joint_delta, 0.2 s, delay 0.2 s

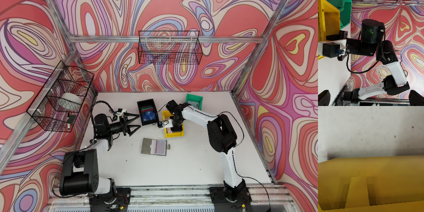R joints 34 127 99 -54 -3 -63, 377 -39 26, 11 14 -98, 99 10 12, 27. L joints 5 82 31 43 76 -83, 314 170 211, 34 -94 -4, 3 -3 100, 90. Camera -130 61 878, 64 -1 -77, -1 -100 0

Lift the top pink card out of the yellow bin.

R502497483514500502492 L500500500500500500501
